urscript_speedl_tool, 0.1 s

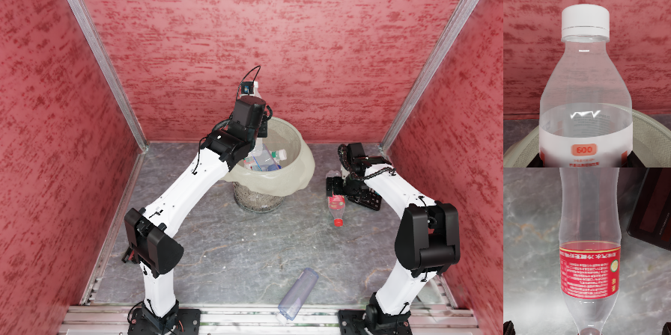R 328 769 497, 3 97 25, 99 0 -12, 89. L 3 492 598, 11 35 93, 99 -7 -9, 49. Camera 880, 0 78 63, 100 0 0

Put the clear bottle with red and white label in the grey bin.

speedl(in_tool([0.000, 0.000, 0.000, 0.00, 0.00, 0.00]), a=5) # right
rq_move(0) # right
speedl(in_tool([0.014, -0.002, -0.016, -0.02, 0.01, -0.02]), a=5) # left
rq_move(234) # left
